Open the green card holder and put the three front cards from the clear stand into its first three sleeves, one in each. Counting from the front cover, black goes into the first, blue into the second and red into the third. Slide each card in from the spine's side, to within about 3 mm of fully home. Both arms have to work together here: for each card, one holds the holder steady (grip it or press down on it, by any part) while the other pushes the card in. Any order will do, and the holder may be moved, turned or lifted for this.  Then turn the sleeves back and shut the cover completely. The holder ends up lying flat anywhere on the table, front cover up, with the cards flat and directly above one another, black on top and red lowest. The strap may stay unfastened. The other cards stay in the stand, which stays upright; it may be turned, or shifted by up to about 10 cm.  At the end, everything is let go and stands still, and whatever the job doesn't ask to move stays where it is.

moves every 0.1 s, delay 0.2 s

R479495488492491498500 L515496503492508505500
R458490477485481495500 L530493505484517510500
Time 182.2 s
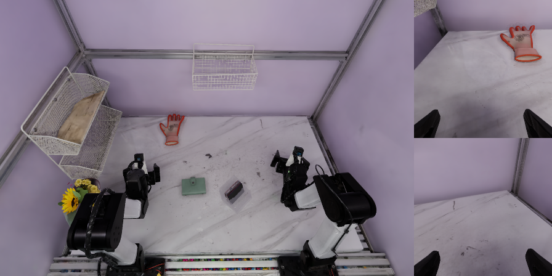C551 R594702389523519595597504475095 L432710376482540590598508516096

R442485467479474493491 L542486508479524514500
R433490463474469492491 L548485508476528516500
R434508459467468489490 L547497501470529518500
R436515457463468487495 L546506495466529520500
R446521449465470487493 L545509491466529520500
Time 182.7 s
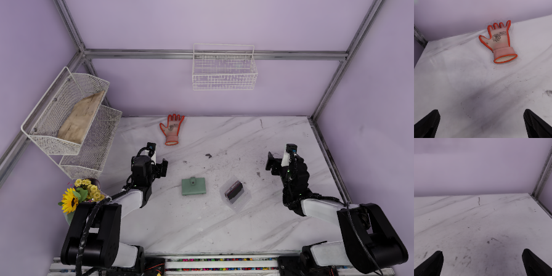C551 R575690380497532595600498504085 L446701382497554584597523489096

R456525441467471487495 L544512489465529520500
R471532432470474487493 L541517482465529520500
R480533428473475488500 L537517477466529520500
R484530427476476490494 L533519468468530518500
R486529427478476491500 L530521463469531517500
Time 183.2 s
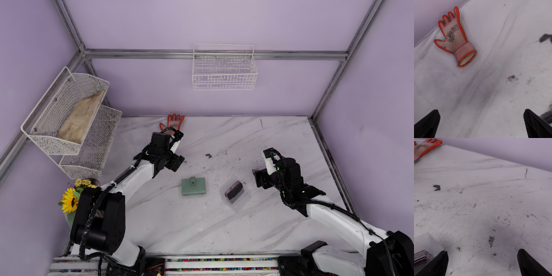C551 R557695361473564572591493540074 L464699385507580560578533447096

R487533425478475491494 L527525457471531515500
R489536424477475490495 L526525455472532514500
R494527444483483492500 L525525454472532514500
R499517465489490494500 L525522456473532513500
R503509483494496496500 L525520457474532513500
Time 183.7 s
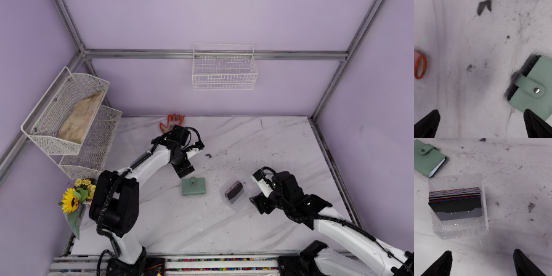C551 R550704337461580546575499566067 L476706374506596528545522414096

R503505490496497498500 L524520456473531512500
R502503492497497498500 L514513465480522509500
R502503493498497499500 L504507475486513505500
R502502495 L496501482491506503500
R501501497 L495499489494502502500
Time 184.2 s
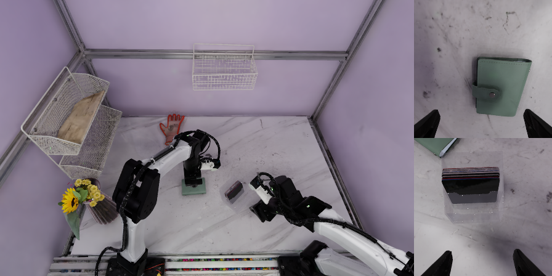C551 R550706334462583541573500568067 L486713364499600505512505401096

R501501498 L497498492495501501500
L498498494496501500500
L499499495496501500500
L499500496
L499501498
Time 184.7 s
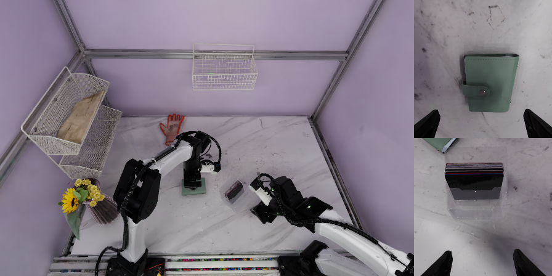C551 R551706333461583540572500569067 L486712361498600501509501400096

L499502499
hold
hold
hold
hold
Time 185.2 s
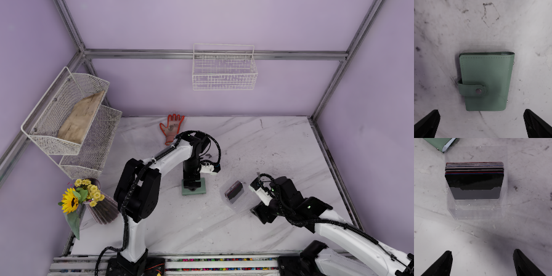C551 R551706333461583540572500569067 L485712361498600499509499400096

R494510502500500500495 L502511499
R490518504500500500495 L503521497
R489521505 L503525495
R489517508 L503524495
R489510511503502502500 L503518498
R489508512504502502500 L504513500
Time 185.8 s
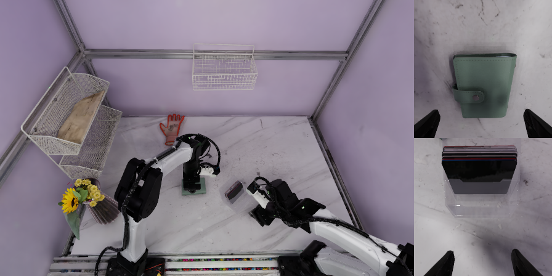C551 R549713332462585536570501571062 L485717359497600497509497400096

R491506511503502502500 L503511499
R493506509503502502500 L502512498
R494505509503502502500 L501512497
R494506508502502501500 L501513496
R494507507 L501512496
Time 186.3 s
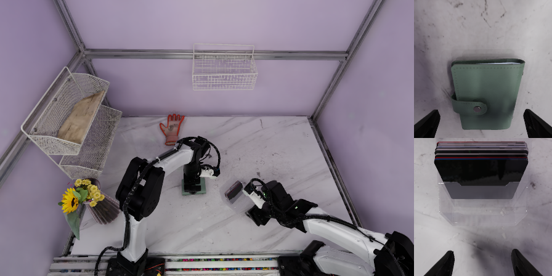C551 R547717333461584537570501571062 L485720360498600499509499400096

R495506507 L501512496
R496504506502502501500 L501509497500499500495
R497501505502502501500 L501507497500499500495
R497499505 L501506496500499500494
R498499504 L501506496500499500494
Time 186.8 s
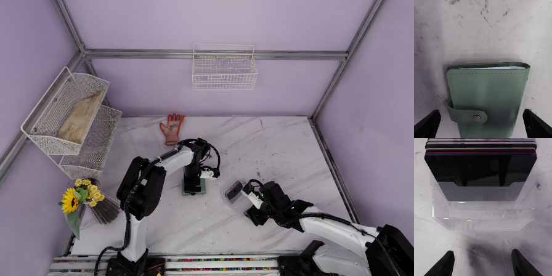C551 R546719334461584538571501571062 L485722361498600499509499400092

R498500504 L500505495499499501494
R498500503 L501503496500499501494
R498500503 L502501498500499500494
R499500502 L501501499500499500494
L500500500500500500494
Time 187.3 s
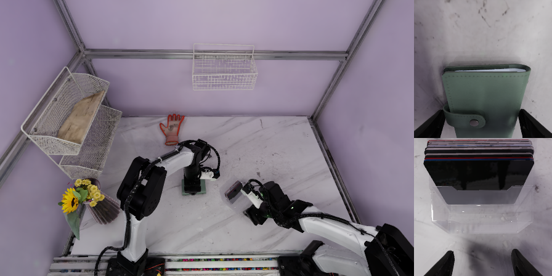C551 R545719335461584539571501570062 L485724360498600499510499401082

L500500500500500500495
L500500500500500500494
L500500501500500500495
L500500501500500500495
L500500501500500500507
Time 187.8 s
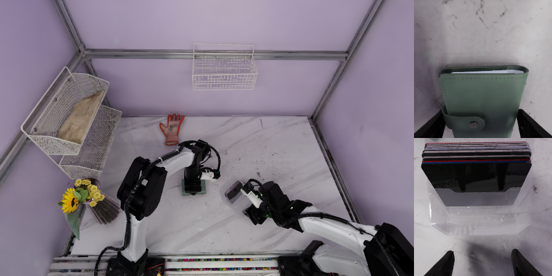C551 R545719335461583539572500570062 L485724359498600498510499401080

hold
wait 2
L500486500
L500472499
L503470493501492500500
L505472486501485500500
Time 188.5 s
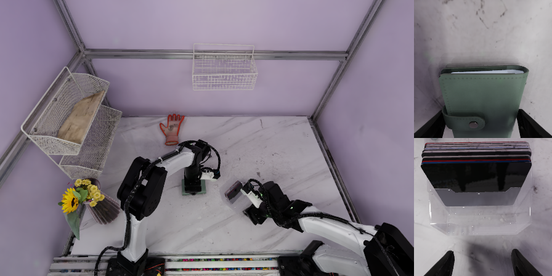C551 R545719335461583539572500570062 L485723359497600498510498401080

R496500504 L505477477501479500500
R493500507 L505479474502475500500
R489498515 L504482473502473500500
R485493523 L504484475502472499500
R483490529503500503500 L504485476502472499500
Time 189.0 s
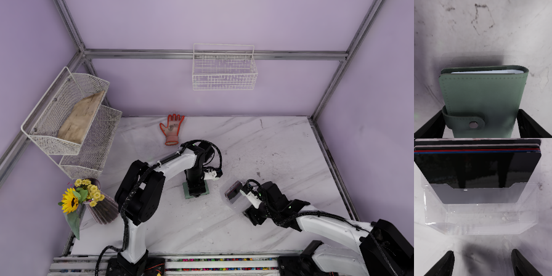C551 R545722335463585537572501570062 L488718352497600497532498405080

R484490530504500503500 L505485478503471499500
R485491530503500502500 L506485478503471499500
R486491531503500502500 L507485478503471499500
R485491531503500502500 L506486478503471499500
R485492530504499502500 L506486478503471498500
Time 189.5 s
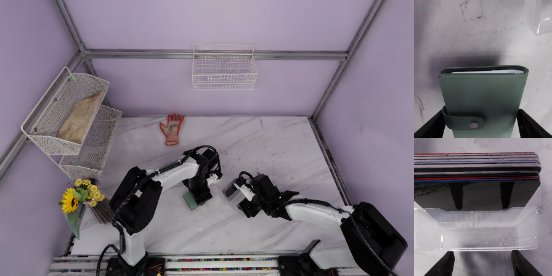C551 R540721344464585537572501569062 L491717342496600496561499420080

R486493529503499502500 L509486480503471498500
R486493530503499502500 L511487481503471498500
R499481514503499502500 L516488483503472499500
R511470498503499502500 L517489483503472499500
R524465489495509504500 L522489486503473499500
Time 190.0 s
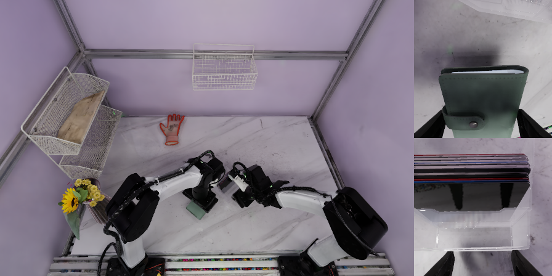C551 R535721353463585538572500569062 L496716333497600495583500444080

R531467485486518504500 L526489490503474499500
R536479485476528504495 L532490494503475499500
R536482485469534505495 L535493496502476499500
R537481485467538507494 L534496494501476501500
R537480483466540507495 L534496494501476501500
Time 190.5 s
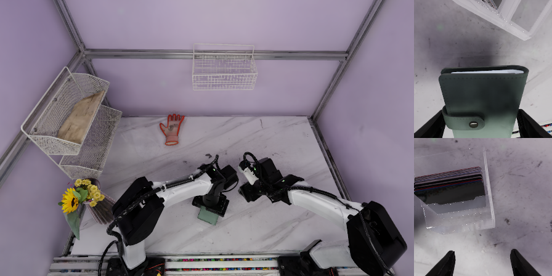C551 R544709352467587536585511551058 L508715328499600497595500469080

R535483480465541507494 L534495494501476501500
R533486477464541507500 L534495494501476501500
R530494473464540507495 L533495493501476502500
R528498471464539507500 L532496493501476502500
R524501469465538508495 L529497494501477502500
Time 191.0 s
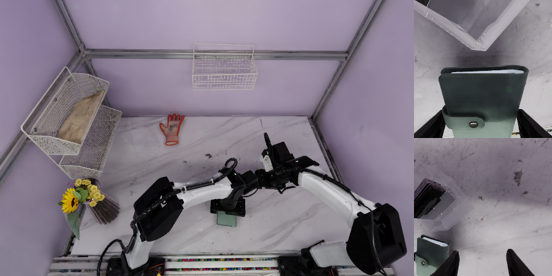C551 R557701351472594520596529496050 L524715325501600497600499495080

R521502470466538508500 L525498496501479502500
R518502471467539508495 L520499499500481503500
R517501472467538508500 L517500500500484503500
R516499473468539508495 L515501501500485503500
R516498474468538508500 L514501501501486503500
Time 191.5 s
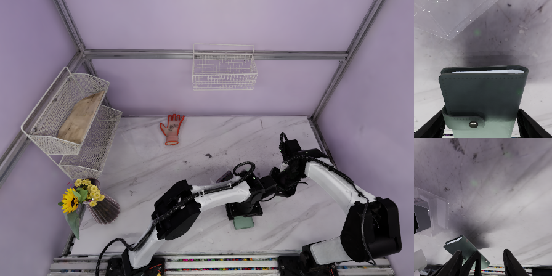C551 R566703343468595498578525443042 L538717324502600497598499519080

R515498473468538508495 L515501500501487503500
R515499472467538508500 L516501501501487502500
R509498476474527507500 L509500500501491503500
R502497478481516505500 L501498500501494503500
R497497481487507504500 L495496499501497503500
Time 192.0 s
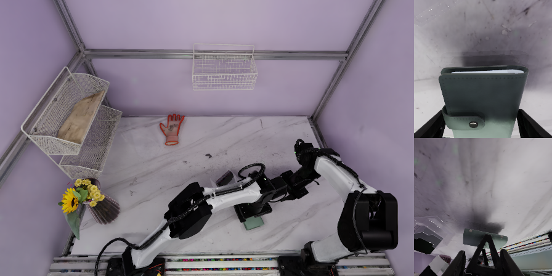C551 R574704339457589488541508409037 L546719324502600497594499534080

R496497482490504503500 L494495500501499503500
R497497483491503502500 L495495500
R498498483491502502500 L495495501
R499498486493501502500 L496495501
R499498490495501501500 L498496502
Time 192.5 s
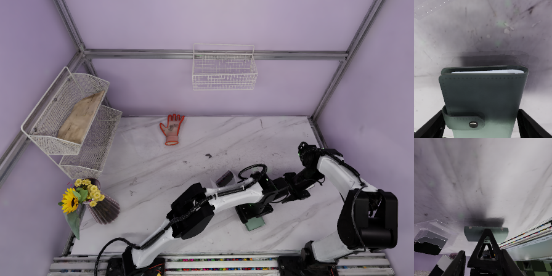C551 R574704337454588485536502407037 L545719324500600496593501536080

R499499494497500501500 L498497502
R500499497 L500497502
L500498501
hold
hold
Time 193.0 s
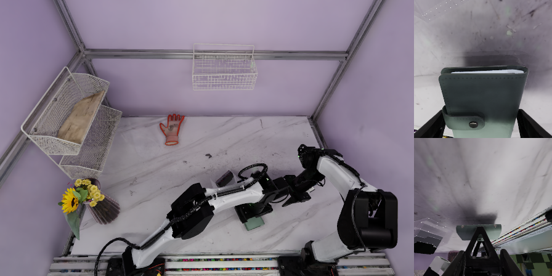C551 R573703334453586481535498406037 L545718324499600498593502536080

hold
L500505500
L500511500
L500517500
L500521500
L501516501
L502511501
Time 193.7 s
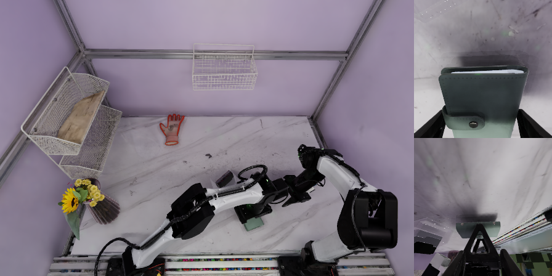C551 R573703334453586481535498406037 L544721324498600498593502536080

L501508501500500499517
L500508500499500500517
L499508500499500500510
L499507500
L498507500
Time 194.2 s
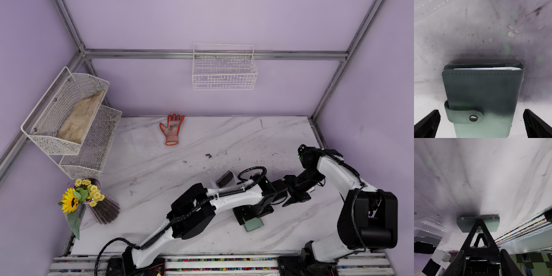C551 R573703334453586481535498406037 L545722324500600498593501536095

L499505500
L500503499
L500502499
L500492499
L499481499
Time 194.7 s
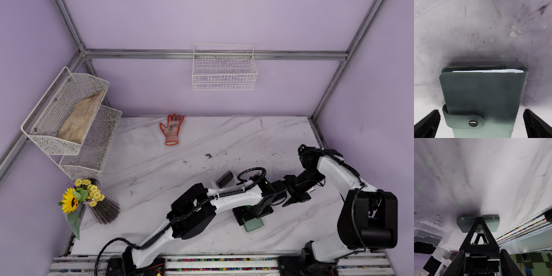C551 R573703334453586481535498406037 L545724324500600498593501536095

L500469499500502500500
L501459500502503498500
L501465500507513493495
L500472501512522489495
L503473503518529483494
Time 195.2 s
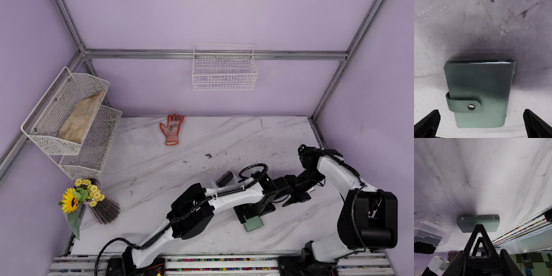C551 R573703334453586481535498406037 L546718324501600499594500534094

L514470508522533477494
L522469512524534474494
L527469515525535472494
L529470515525536472494
L529469515525536471494
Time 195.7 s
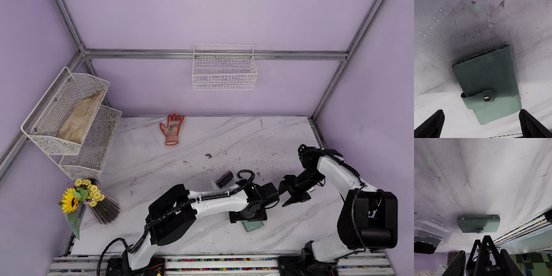C551 R573703334453586481535499406037 L541716322518598511598482496083

L528467513525536471494
L526465512525536470494
R488503495 L519466509529533472494
R475506490 L514467506533530473494
R465507486 L507470502536527475494
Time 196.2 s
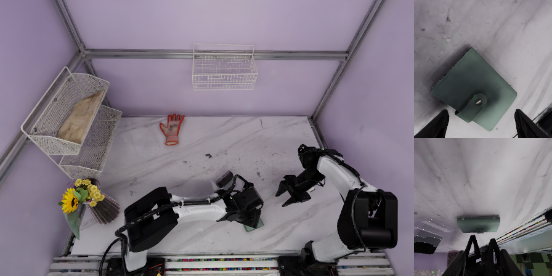C551 R573704334453586481535499406037 L541717323546587517581467451073

R459505486 L505469502538525475494
R459504490501504501500 L503467503539523474500
R459505490501505501500 L503465503540523474500
R458506490501506501500 L502463503541523473500
R458505490501506501500 L502461504541522472500
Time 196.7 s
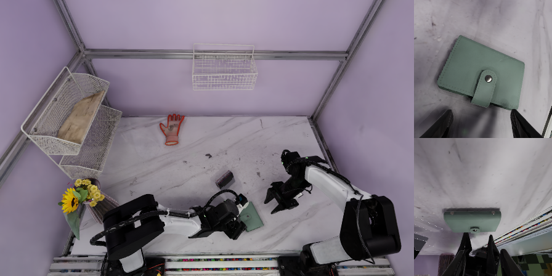C551 R559707327455587478539497408037 L531723319564573526556479420065

R470502496501506502500 L509457506532516475500
R483499502501506502500 L517456508523511479500
R493498504501506502500 L522456508516507482500
R496498502501504501500 L518464507511504486500
R497498501 L513472505507503489500
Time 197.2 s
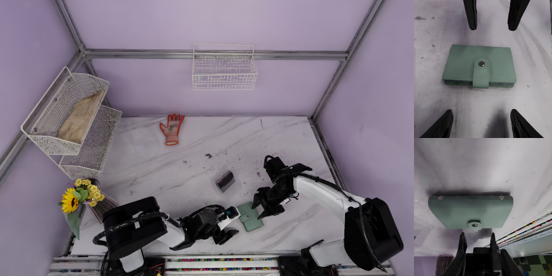C551 R549709325455587480537498407037 L529721319579553531538497407065

R497497500 L511477504505502491500
R498498500 L509480504504501492500
R499499499 L507484503503500494500
L505488503502500496500
L503492502
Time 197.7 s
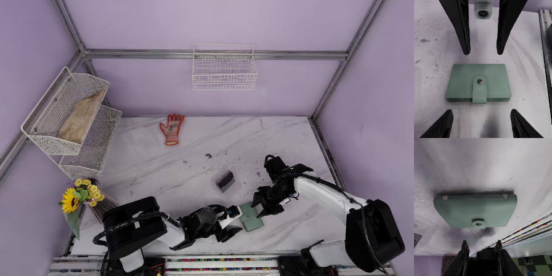C551 R549709325454587482534499406037 L531716320583546531536499407065

L502494502
L501496501
L500497500
hold
hold
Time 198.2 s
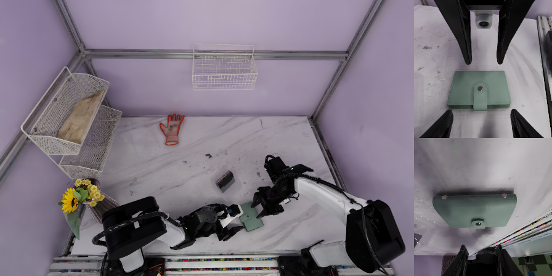C551 R549709325454587482534499406037 L532714320584544532536499407065

L499502500
L499503500
L499503500
L499503500
L499503500
L499503500
L500502500
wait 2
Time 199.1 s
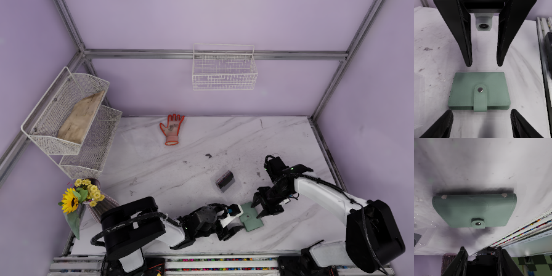C551 R549709325454587482534499406037 L532714320584543532536499407065

hold
hold
R495506500 L509506505501500497500
R491513500500499500500 L519510510502500494500
R487519501499498500500 L525514513503500493500
R486521503 L524511513503500491500
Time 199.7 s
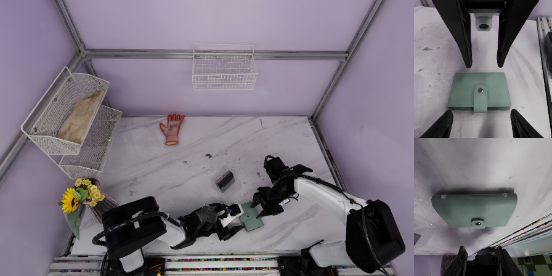C551 R547710324454587482536499407037 L534716321584543532536499407065

R490517504 L517499509503500491500
R492515504 L511498505503500492500
R493514505 L505502502502500494500
R495513504 L503507500501500496500
R497513503 L502509499
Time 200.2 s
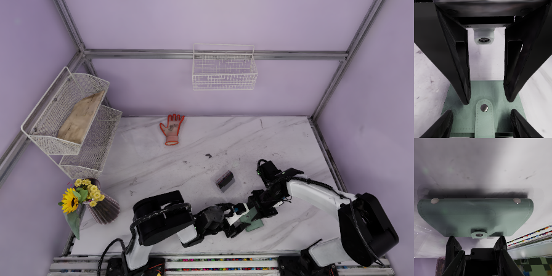C551 R544715324454587480538499407037 L540720325586538533536500407065

R499511502 L501509499
R499511502 L500513499
R499510501 L499515498
R499511501 L498515498
R500512501 L497515497498500503500
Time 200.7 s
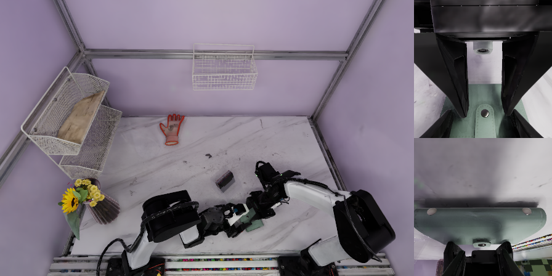C551 R543718325453586481537500407037 L542721325588532534536500407065

R500512501 L496515497498500504500
R500510501 L496515497498500504500
R500507501 L496515497498500504500
R500505501 L496515497498500504500
R500505501 L496515497498500504500
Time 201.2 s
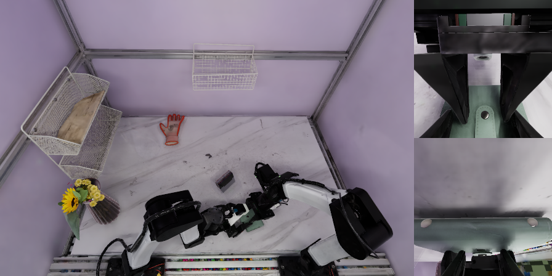C551 R543721325453586481537500407037 L542721325589531534536500407065

R500505500 L496515497498500505500
R501505500 L495515497497500505500
R501504500 L495515498497500506500
R501504500 L495515498497500506500
R501504500 L495514497497500506500
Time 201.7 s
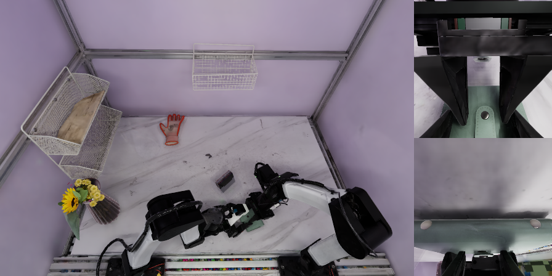C551 R543721325453586481537499407037 L542721326589530534536500407065

R501503500 L496514497497500505500
R501503500 L496513498498500505500
R501503500 L496513498498500505500
R501503500 L496513498498500505500
R501503500 L496513498497500505500
R501503500 L495513498497500505500
R501504500 L495513498497500505500
R501503500 L496513498498501505500
R501503500 L496513498498501505500
R501503500 L496512497498500505500
R501503500500500499473 L496514497498500505500
R501503500500500499473 L496514498498500505500
R502504500500500499486 L495515498497500505500
R502504500500500498489 L495516498497500505500
R502503500500500498489 L496515498497500505500
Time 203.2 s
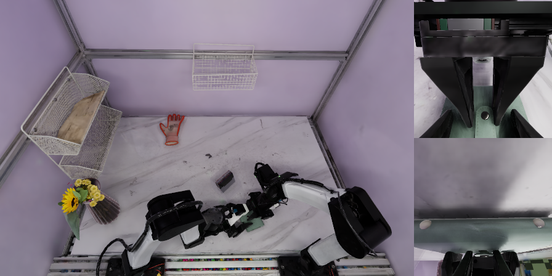C551 R542721325452586481537499407021 L542721326589530534536500407065

R502503500500500498489 L496515498498500505500
R502503500 L495516497497500505500
R502503500 L495515498497500505500
R502503500 L495516498497500506500
R502503500 L495516497497501506500
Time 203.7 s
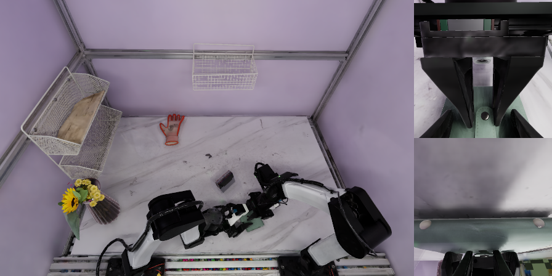C551 R542721325452586481537499407021 L543721326589529534536500407065

R502503500 L495516497497501506500
R502503500 L495516497497500506500
R502503500 L495516497497500506500
R502503500 L495516497497500506500
R502503500 L495516498497500506500
R502503500 L495516498497500506500
R502503500 L495516497497500506500
R502500500499500499490 L495516497497500506500
R501497499 L495516497497500506500
R501494499499500500490 L495516498497500506500
R501492499499500501490 L495516498497500506500
R499490499498500502490 L495516498497500506500
R498488498498500504490 L495516497497501506500
R498488498498499504490 L495516497497501506500
R498488498498499503490 L495516497497500506500
R497488497498499503490 L495516497497500506500
R497488497498499503490 L495516497497500506500
R497488497498499503490 L495516498497500506500
R498488498498500503490 L495516498497500506500
R497488497498499503490 L495516497497500506500
R497489497498499504490 L495516497497500506500
R496490498499499504490 L494516498498500506500
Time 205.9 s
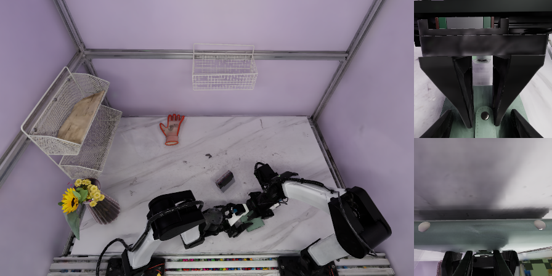C551 R543720325453586480537498407021 L543721325590529534535499407065

R495491499499500505490 L493517498498500507500
R494492499500500505490 L492517498498500507500
R494492499500500505490 L491518499499500507500
R494492500500500505490 L491518499499499508500
R493493500500500505490 L491518499499499508500
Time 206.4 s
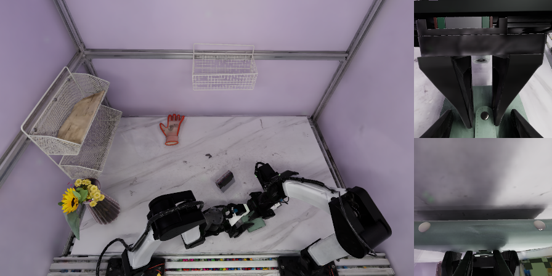C551 R544720324454586479537497407021 L544720325590528533535498406065

R493494500500500504490 L491520499498499509500
R494495501500500504490 L490520499498499509500
R494495501500500504490 L490521499498499509500
R494496501500500504490 L490521499498499509500
R494496501500500503490 L490521499498499509500
R494496501500500503490 L490522499498499509500
R494496501500500503490 L490522499498499509500
R494496502500500503490 L490522499498499509500
R494497501500500503490 L490522499498499509500
R494497501500500503490 L490522499498499510500
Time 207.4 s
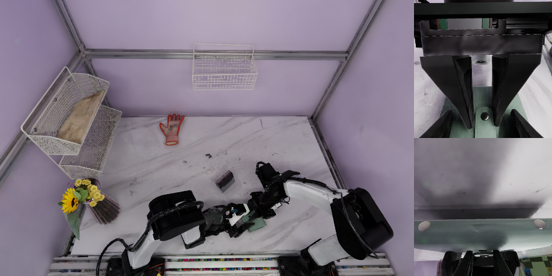C551 R544719324453586479537497407021 L544719325591526533534498406065

R495497501500500503490 L490523499498499510500
R495497501500500503490 L490523499498499510500
R495497501500500503490 L490523499498499510500
R495497501500500503490 L490523499498499510500
R495497501500500503490 L490523499498499510500
R495497501500500503490 L490523499498499510500
R495497501500500503490 L490523499498499510500
R495497501500500503490 L490523499498499510500
R495495501500500503490 L490523499498499510500
R494493500 L490523499498499510500
R494492500 L490523499498499510500
R494490499 L490524498497499510500
R494491499 L491524498497499510500
R495492499 L491525497497499511500
R494493499499500503490 L491527497497499511500
R494494498499500503490 L490527498497499511500
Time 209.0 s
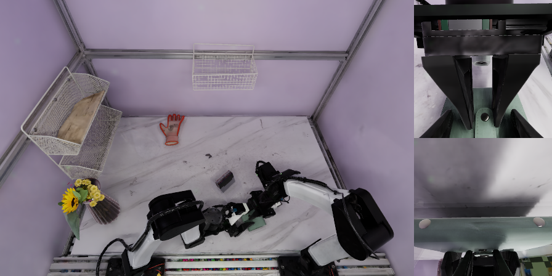C551 R543718325453586479536497407021 L544718325591524533535498406065

R494494498499500503490 L490527499497499512500
R494494498499500503490 L490527499496499512500
R495494498499500503490 L490528498496499512500
R495494498499500503490 L491528497496499512500
R495494498499500503490 L491527497496499512500
R495494498499500503490 L491527498496499512500
R495494498499500503490 L490528499496499512500
R494495498499500503490 L490528498496499512500
R495495498499500503490 L490528497496499512500
R495495498499500503490 L491528497496499512500
R494493498499500504490 L490528498496499512500
R494491498499500504490 L490528498496499512500
R494489498499500504490 L490528498496499512500
R493488498499500504490 L491528497496499512500
R493487498499499505490 L490530497496499512500
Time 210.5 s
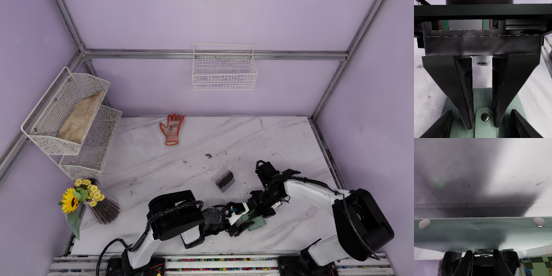C551 R543717325453586480536498407021 L544717326591524533535498406065

R492487497498499505490 L490531498496499513500
R492488497498499506490 L489533498496499513500
R492490497498499506490 L489534497495499514500
R492491497498499506490 L489535497495499514500
R492491497498499506490 L489535497495499514500
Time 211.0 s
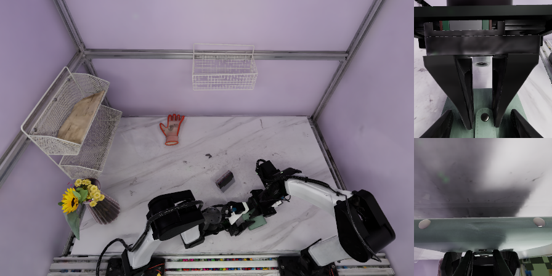C551 R544716325454586480536498407021 L544716326592522534535499406065

R492491497498499506490 L489535497495499514500
R492491497498499506490 L489535497495499515500
R492491497498499506490 L489535497495499515500
R492491497498499506490 L489536497495499515500
R492491497498499506490 L489536497495499515500
R492491496498499506490 L489536497495499515500
R492491496498499506490 L489536497495499515500
R492492496498499506490 L489536497495499515500
R492492496498499506490 L489536498495499515500
R493496497498499506490 L489536498495499515500
R493500497499499505490 L489536497495499515500
R494505497499499505490 L489536497495499515500
R496509497499499504490 L489536497495499515500
R497513497499499504490 L489536497495499515500
R498517497498499503490 L489536497495499515500
R499517496 L490535496495500514500
R501520496 L490534495494500514500
R503523497499499500490 L490534495494500514500
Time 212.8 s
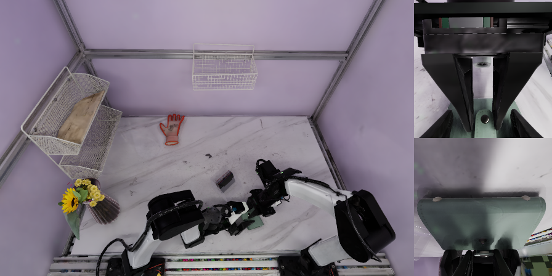C551 R543716325452585480536499407021 L544716326591522535536499407065

R503525497 L490534495494500513500
R504523497 L491532495495500513500
R504520497505499501490 L491530495495500512500
R505518497512499504490 L492528495495500511500
R505515497518499506490 L492526495495501510500
